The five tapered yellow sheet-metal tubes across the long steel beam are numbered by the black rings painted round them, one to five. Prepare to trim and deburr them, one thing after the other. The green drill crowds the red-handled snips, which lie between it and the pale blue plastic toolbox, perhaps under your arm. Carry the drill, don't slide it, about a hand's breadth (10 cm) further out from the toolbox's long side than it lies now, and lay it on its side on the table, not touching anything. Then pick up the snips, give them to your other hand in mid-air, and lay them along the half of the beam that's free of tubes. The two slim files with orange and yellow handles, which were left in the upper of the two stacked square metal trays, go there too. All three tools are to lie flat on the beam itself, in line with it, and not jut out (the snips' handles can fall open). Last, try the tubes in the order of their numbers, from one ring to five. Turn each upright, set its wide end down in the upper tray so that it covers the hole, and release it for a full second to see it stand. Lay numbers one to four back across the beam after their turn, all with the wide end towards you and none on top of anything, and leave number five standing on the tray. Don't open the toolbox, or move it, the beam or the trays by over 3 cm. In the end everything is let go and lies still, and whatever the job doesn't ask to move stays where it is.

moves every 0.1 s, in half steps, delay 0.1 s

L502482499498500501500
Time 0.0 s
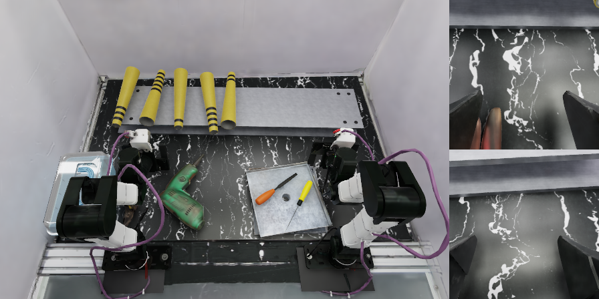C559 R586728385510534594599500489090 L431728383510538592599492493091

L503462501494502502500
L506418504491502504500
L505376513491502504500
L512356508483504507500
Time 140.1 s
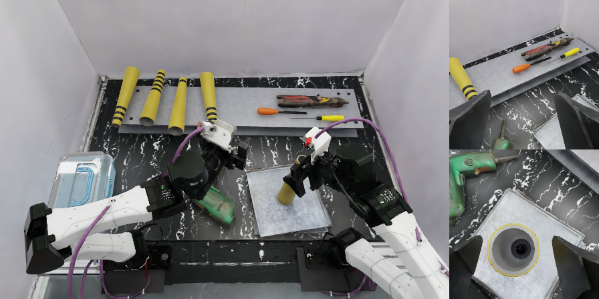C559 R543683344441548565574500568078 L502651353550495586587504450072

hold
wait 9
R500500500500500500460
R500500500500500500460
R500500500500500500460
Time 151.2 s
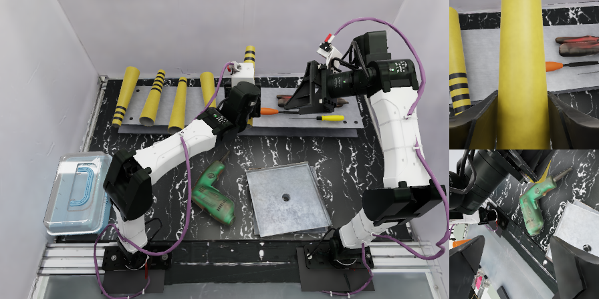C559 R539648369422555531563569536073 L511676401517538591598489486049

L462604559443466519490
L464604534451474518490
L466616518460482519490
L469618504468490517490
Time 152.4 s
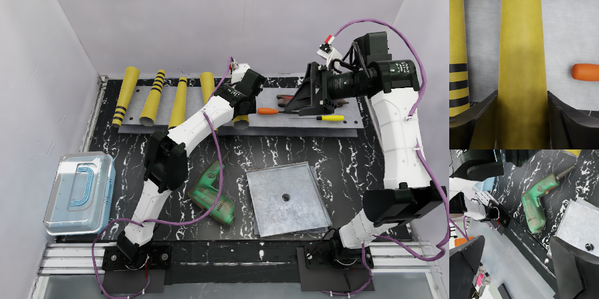C559 R539648368422554530562570536073 L507703414497566575600498506049

L490556513496496506490
L490556513494496507490
L488558512494496507490
L487560510494496507490
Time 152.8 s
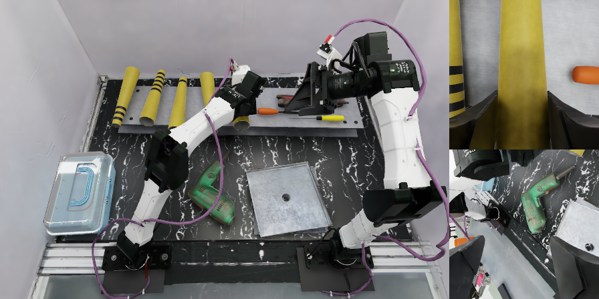C559 R539648368422554530562570536073 L507705415497566575600498506049

L487552510494496507490
L488544507494496507490
L488538507496496506490
L490534506496496506490
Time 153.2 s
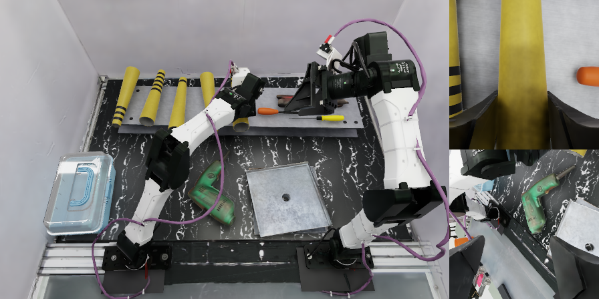C559 R539648368422554530562570536073 L507708415497567574600498506049

L490532506496496506490
L490532506496496506490
L490528506498496505490
L490518506
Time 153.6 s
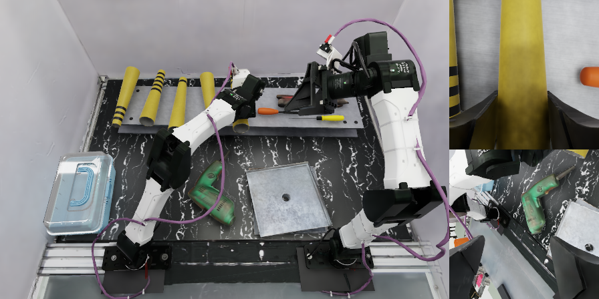C559 R539648369422554531562569536073 L507711415496568573600500506049

L493502503
L494496502
L496496500
L497498499
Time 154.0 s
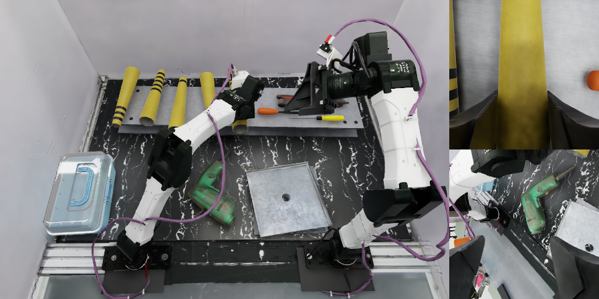C559 R539648369422554531562569536073 L506712416495568573600500507049

L497498499
L499496498
L499496498
L501496497
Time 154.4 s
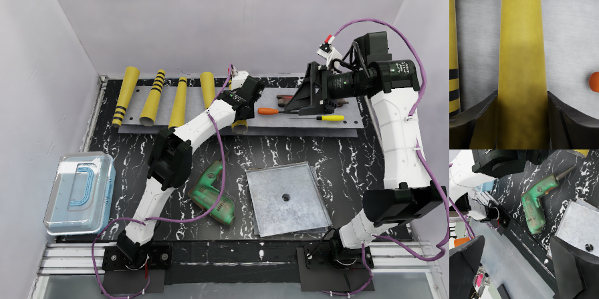C559 R539648369422554531562569536073 L505713416493568573600501508049

L502494499
L502492499
L502492499
L502502499
L502512499500502500490
L500518500
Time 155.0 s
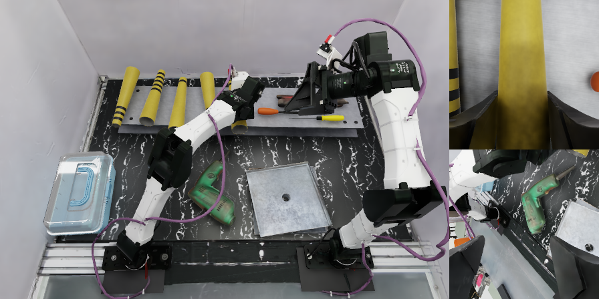C559 R539648369422554531562569536073 L505713416493568573600501508049

L500518500
L503510501
L503504501
hold
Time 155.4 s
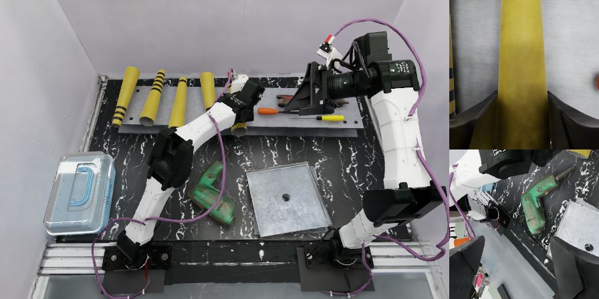C559 R539648369422554531562569536073 L505716416493568573600502508049

hold
L498500496498502501526
L498502496498502501526
L498502496498502501525
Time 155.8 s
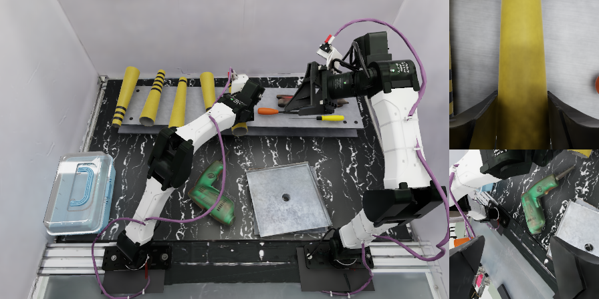C559 R539648369422554531562569536073 L505716417493567574600501508059

L498500496498502501505
L498496496
L501494497
L501494497
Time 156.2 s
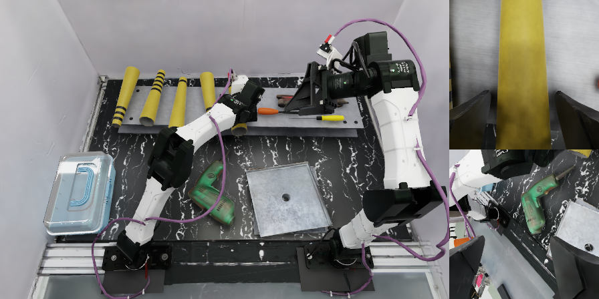C559 R539648369422554531562569536073 L505717416493568573600501508073

L499494498
L499494498
L501474493
L500456489
L501424480499502498500
L503392475503502497500
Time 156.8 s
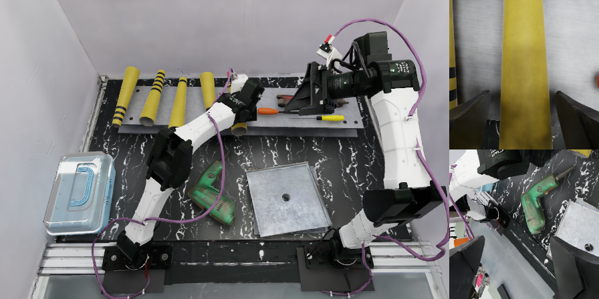C559 R539648369422554531562569536073 L504715416493568573600502508073

L503368471505502496500
L501358465
L473396472
L445442477494502502500
